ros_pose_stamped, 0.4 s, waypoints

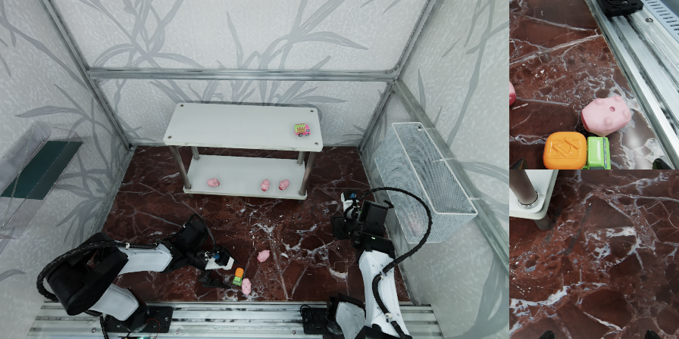R 278 -345 139, 69 6 -72, 8 -100 0, 53. L 125 24 45, -25 -84 -47, -96 27 4, 75. Camera -110 -52 894, 62 0 -78, 1 -100 0
right_pose: {position: {x: 0.2781, y: -0.3450, z: 0.1387}, orientation: {x: -0.927, y: -0.037, z: -0.372, w: 0.017}}
right_gripper: {position: 0.0528}
left_pose: {position: {x: 0.1247, y: 0.0239, z: 0.0454}, orientation: {x: 0.527, y: -0.677, z: 0.298, w: 0.419}}
left_gripper: {position: 0.0751}

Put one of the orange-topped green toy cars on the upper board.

right_pose: {position: {x: 0.2781, y: -0.3449, z: 0.1389}, orientation: {x: -0.927, y: -0.037, z: -0.372, w: 0.017}}
right_gripper: {position: 0.0535}
left_pose: {position: {x: 0.1283, y: 0.0017, z: 0.0274}, orientation: {x: 0.535, y: -0.674, z: 0.312, w: 0.403}}
left_gripper: {position: 0.0762}
